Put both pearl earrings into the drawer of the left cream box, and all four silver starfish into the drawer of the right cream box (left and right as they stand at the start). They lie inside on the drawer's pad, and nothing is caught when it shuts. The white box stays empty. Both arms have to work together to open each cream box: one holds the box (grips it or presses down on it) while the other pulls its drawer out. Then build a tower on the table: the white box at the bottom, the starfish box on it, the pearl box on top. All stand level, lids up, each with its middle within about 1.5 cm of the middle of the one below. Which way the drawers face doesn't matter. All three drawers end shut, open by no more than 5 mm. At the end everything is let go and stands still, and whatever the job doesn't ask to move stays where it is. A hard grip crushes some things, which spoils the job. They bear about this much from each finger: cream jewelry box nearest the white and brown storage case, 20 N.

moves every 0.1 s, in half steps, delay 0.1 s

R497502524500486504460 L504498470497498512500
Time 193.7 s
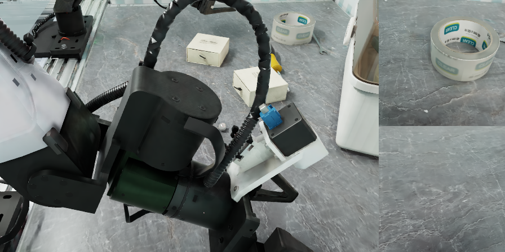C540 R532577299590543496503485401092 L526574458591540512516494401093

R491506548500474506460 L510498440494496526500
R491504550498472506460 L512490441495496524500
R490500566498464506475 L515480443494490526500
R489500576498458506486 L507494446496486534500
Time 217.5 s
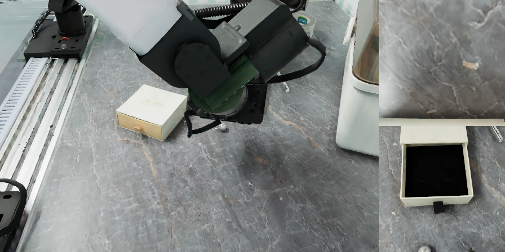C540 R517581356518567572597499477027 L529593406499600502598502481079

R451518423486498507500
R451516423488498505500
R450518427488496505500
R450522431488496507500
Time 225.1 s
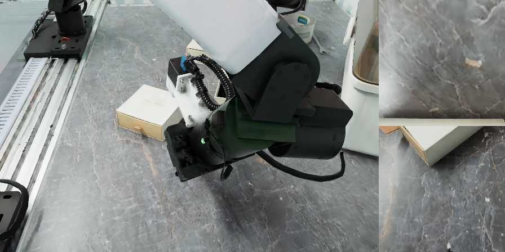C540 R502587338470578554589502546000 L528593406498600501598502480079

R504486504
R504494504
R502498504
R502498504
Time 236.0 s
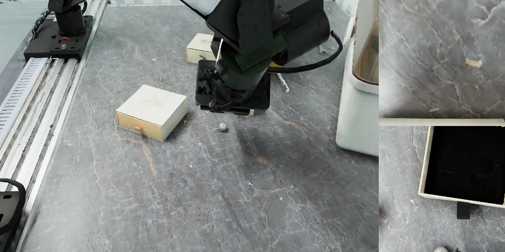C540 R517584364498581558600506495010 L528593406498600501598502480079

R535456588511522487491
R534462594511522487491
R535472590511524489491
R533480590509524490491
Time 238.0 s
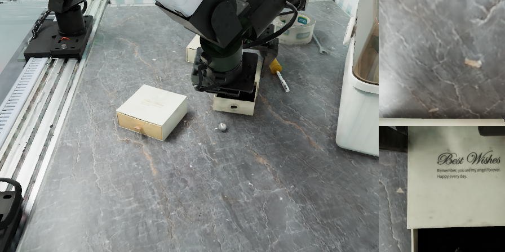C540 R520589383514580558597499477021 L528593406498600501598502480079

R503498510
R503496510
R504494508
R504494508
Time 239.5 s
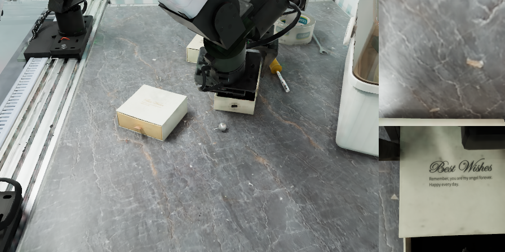C540 R521590385513579559598500478020 L528593406498600501598503481079

R500482500
R498466498
R498450498
R498438496
R498424496
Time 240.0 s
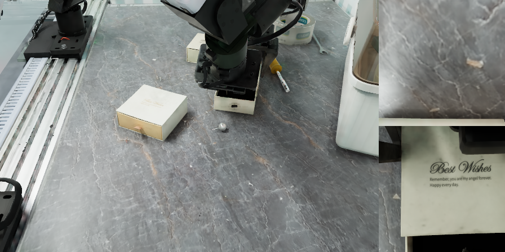C540 R521588384512581558598502478020 L528593406498600501598503481079

R500418496504500496500
R472442500504502496506
R442472505502502496506
R428494504
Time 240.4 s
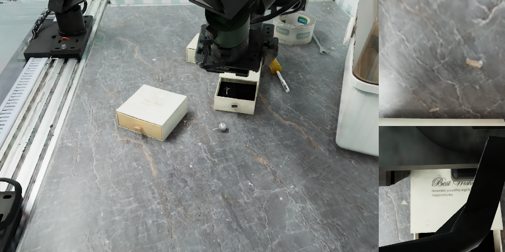C540 R520580385513579560597501477024 L528593406498600501598502481079

R417510511
R427508514502506494500
R441502511502508492500
R443496515505510490500
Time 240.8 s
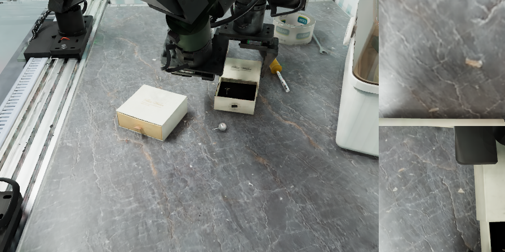C540 R503584386509581557598504479025 L528593406498600501598502480079

R447494515507510488500
R447496513507510488500
R469492508507508490500
R481488509507510490500
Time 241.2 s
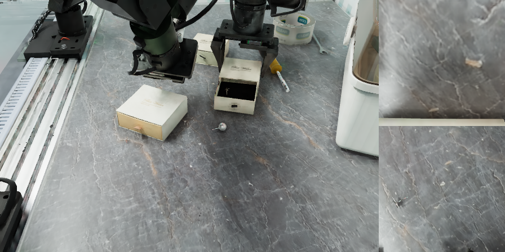C540 R492586389509581557598504479025 L528593406498600501598502480079

R486488507507510488500
R480490505505508490500
R478492505505506490500
R486488503505506490500
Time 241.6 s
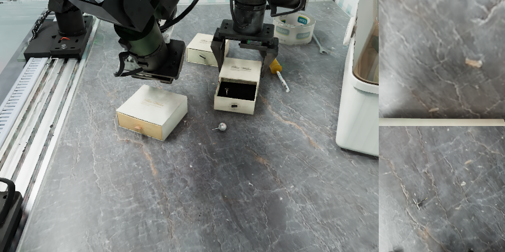C540 R489587390511581557597503477025 L528593406498600501598502480079

R490488501505506490500
R490488501507506490500
R490488501506504492500
R490490501504504492500
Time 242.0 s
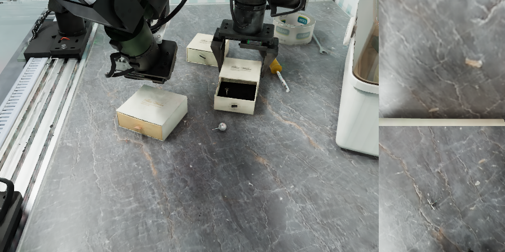C540 R485588391512581557597502476025 L528593406498600501598502480079

R494486502504504492500
R498486500505504490500
R502486496504504492500
R506486496504504492500
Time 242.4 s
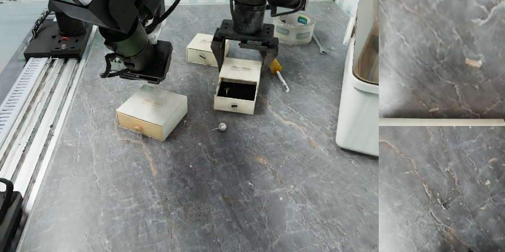C540 R484588391512581557597502476025 L528593406498600501598502480079

R506484496506504492500
R506484496504504492500
R504486498504502492500
R504490502504502494500
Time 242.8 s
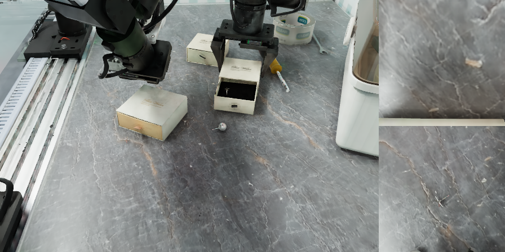C540 R484587390515580558597501475025 L528593406498600501598502480079

hold
hold
hold
hold
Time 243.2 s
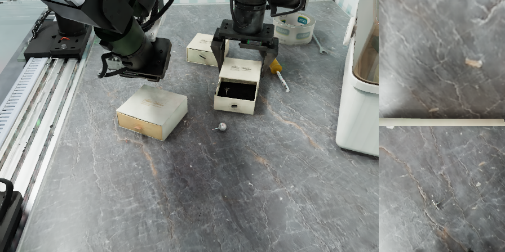C540 R485586391517579559597499474025 L528593406498600501598502480079

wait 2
R502504506496514504500
R503508512494528506500
R505510518492540508500
R511512521490546507500
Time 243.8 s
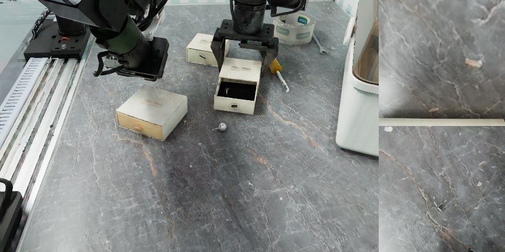C540 R484586392519579558595500468025 L528593406498600501598502480079

R517518517488552507500
R519524511485554509500
R520526507483556509500
R520524507483556509500
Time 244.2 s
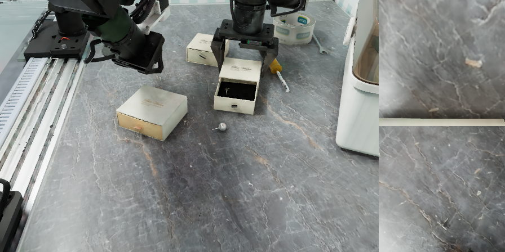C540 R484586396529581551586502449025 L528593406498600501598502480079

R518524505483556509500
R516526501481556509500
R514530497481556509500
R512534493479554509500
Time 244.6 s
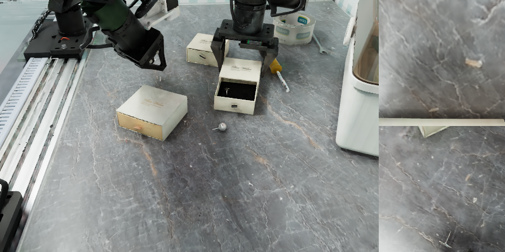C540 R485587401537585538569503427025 L528593406498600501598502480079

R513538489482542507500
R513538485484530505500
R511538481486520503500
R511536487486514501500
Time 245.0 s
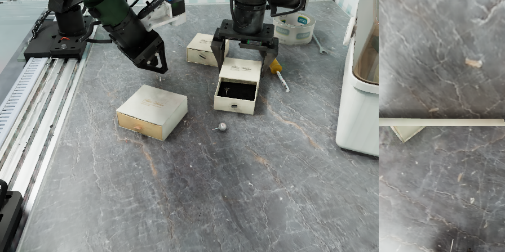C540 R485590401540587529556502417025 L528593406498600501598502480079

R512534493488512499500
R512532497490510499500
R510526495490508499500
R508520496490506499500
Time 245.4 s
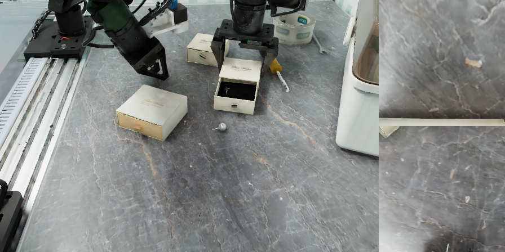C540 R486593401540588526553501415025 L528593406498600501598502480079

R508514496492504498500
R508514494492504498500
R506516492490502497500
R506516492490502497500
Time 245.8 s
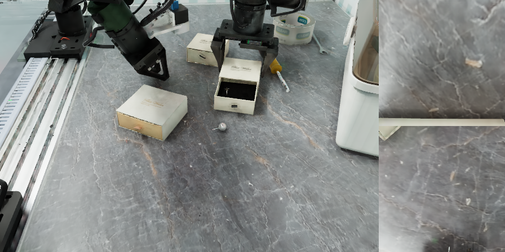C540 R486593401540588526552502414025 L528593406498600501598502480079

R504514492492502500500
R502510494494502500500
R502504496
hold
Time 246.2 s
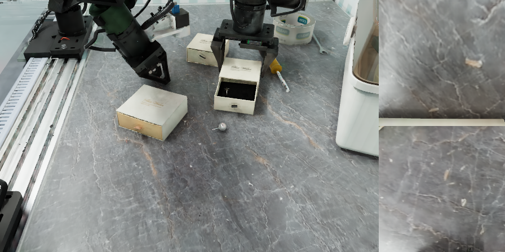C540 R487595401541588523551498414025 L528593406498600501598502480079

hold
hold
hold
R500500500500500500474
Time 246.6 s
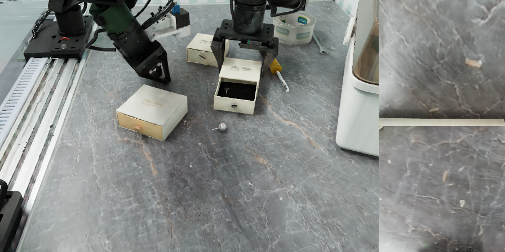C540 R487595400541588522551498414025 L528593406498600501598502480079

R500500500500500500474
R500502498500500500491
R500502498500500500491
R500502500500500500491
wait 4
R500476500
R500450500
R500428500
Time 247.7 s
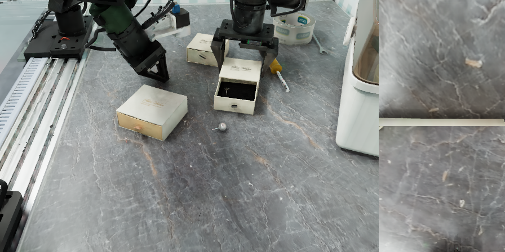C540 R487595400541589521551497414010 L528593406498600501598502480079

R500406502
R525406487506486496491
R550412475510472495491
R550434473510470495491
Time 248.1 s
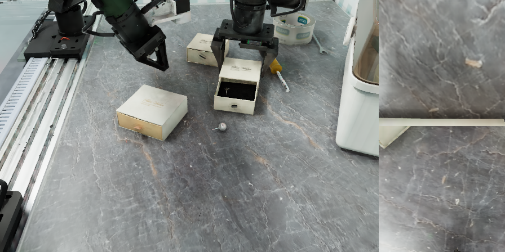C540 R488586400541589522553497415010 L528593406498600501598502480079

R558454465510462495491
R554464471512452495491
R539466484512454495491
R547460483516452493491
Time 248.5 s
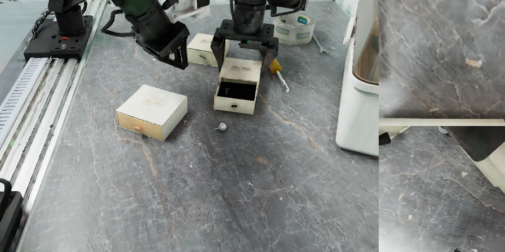C540 R498583392538588527563497422010 L528593406498600501598502480079

R549456483521446491491
R535462488521452491491
R545462483521450489491
R549462487523444487491
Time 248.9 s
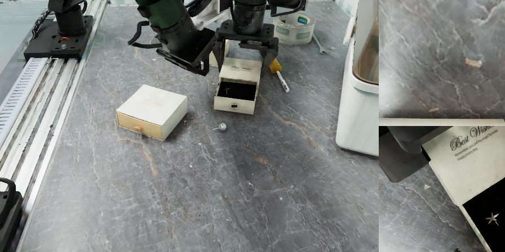C540 R509582385533587537576499435010 L528593406498600501598502480079

R534464496521450489491
R549466493521450489491
R552470499521444489491
R540472508519450489491
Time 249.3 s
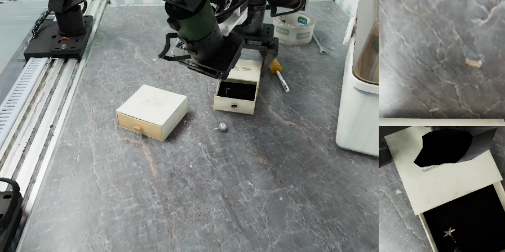C540 R518581381526584548587501450010 L528593406498600501598502480079

R553478511519450489491
R547482517519448491491
R547482521518450493491
R523498513514462495491
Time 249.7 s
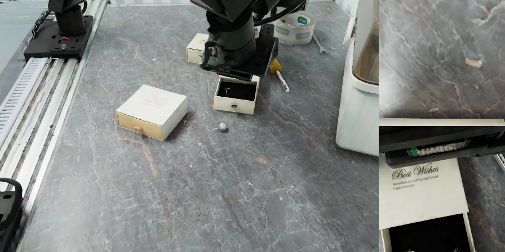C540 R529581381520580556594500466010 L528593406498600501598502480079

R495508512510474497491
R477516515510480499491
R479518515510484501491
R479520515508486500491
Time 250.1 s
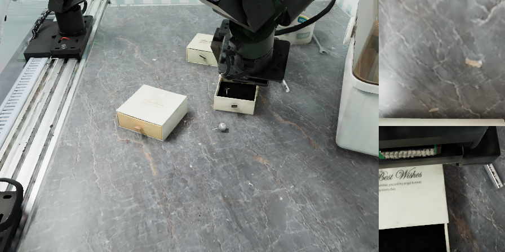C540 R531583381518579558596499472010 L528593406498600501598502480079

R481516515508488500491
R483512515508490498491
R483512515510490499491
R485514515510490499491
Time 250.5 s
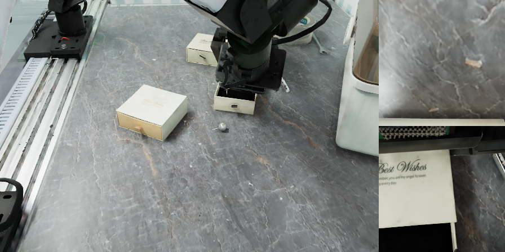C540 R530586381517579558596499473010 L528593406498600501598502480079

R485510515508490500491
R485502515508490500491
R485496515508490500491
R487492515510490499514
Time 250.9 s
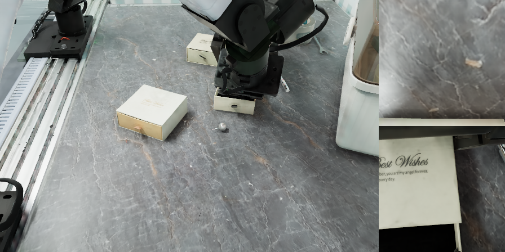C540 R530589381517579558596499473010 L528593406498600501598502480079

R487492513510490501511
R487494513508490500508
R491494510506494498500
R492496506504494500500
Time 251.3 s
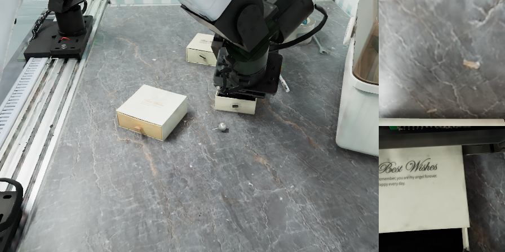C540 R529588382515578561597500476020 L528593406498600501598502481079

R494498504
R496496502
R498496502
hold
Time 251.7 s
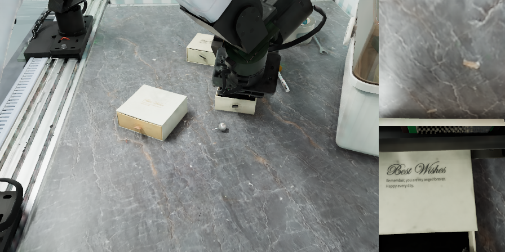C540 R528588383514577562597500478020 L528593406498600501598502481079

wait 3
R500482498
R500464498
R500448496
R504430498
R508416500504502494500
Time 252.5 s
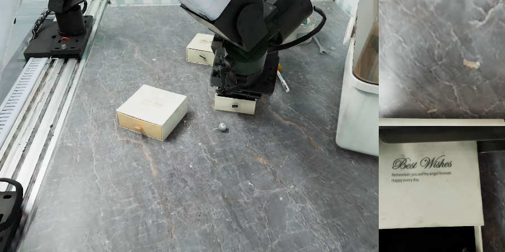C540 R527588382512579561597503478020 L528593406498600501598502480079

R508412498504502494500
R481430483502508496506
R454450467500516498506
R431466452500524498500
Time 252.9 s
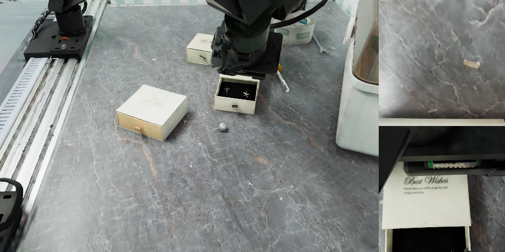C540 R526578382514577562597501477024 L528593406498600501598502480079

R448478463500522498500
R462482466500526496500
R466486464500530494500
R449492453500534496500 L504500498
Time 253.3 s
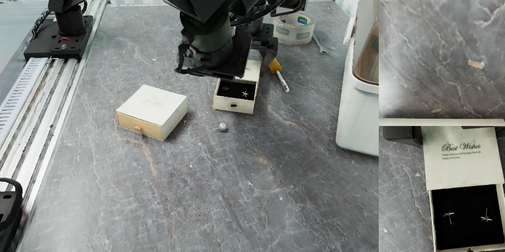C540 R512577374517579559595502469025 L528593407497600502598503480079

R464486464502528494500 L504500498
R472484466502530492500 L504500498
R470490464502532492500 L504500498
R451500453500536494500 L504500498
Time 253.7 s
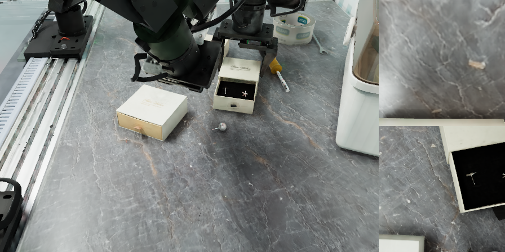C540 R503577369522579557592502461025 L528593407497600502598503480079

R466496464502530494500 L504500498
R472494464502532494500 L504500498
R470494462502534494500 L504500498
R451500451502536494500 L504500498
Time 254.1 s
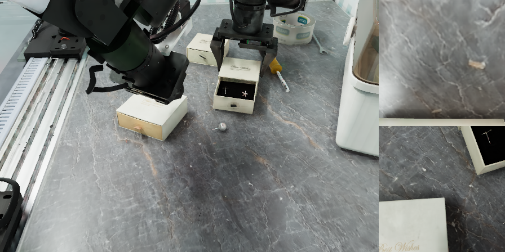C540 R492579362529580553587501451025 L528593407497600502598503480079

R466498460502532494500 L504500498
R469504456500534496500 L504500498
R465514452498538498500 L504500498
R451522445498538500500 L504500498
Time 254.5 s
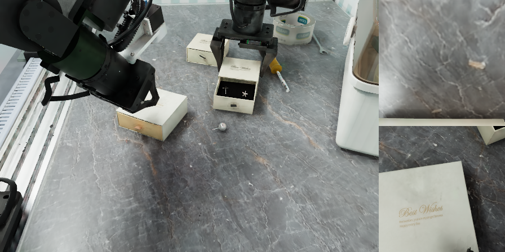C540 R483579359534578552583500445025 L528593407497600502598503480079

R465516450498536500500 L504500498
R479516453498536498500 L504500498
R485518457496534498500
R485520457496530498500
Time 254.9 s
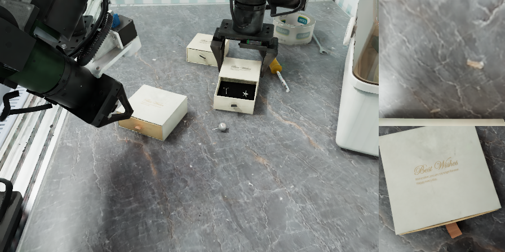C540 R474581354538579549578501438025 L528593406498600501598503480079

R490516461496528498500
R498512466498526496500
R500510470498524496500
R502510470498522496500
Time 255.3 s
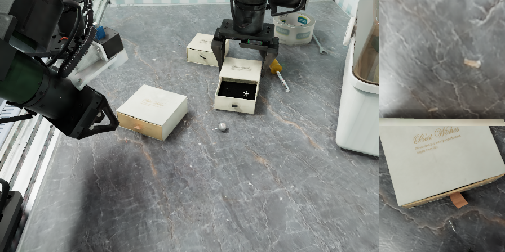C540 R469584350541579545574500432025 L528593406498600501598502480079

R502508474498520496500
R504506474498520494500
R503506476498518494500
R507504476498518494500
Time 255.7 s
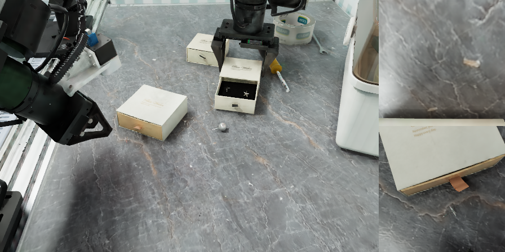C540 R467585348542580543572500430025 L528593406498600501598502480079

R511502481500516494500
R515500483500514494500
R515500485500514494500
R515500487498512494500
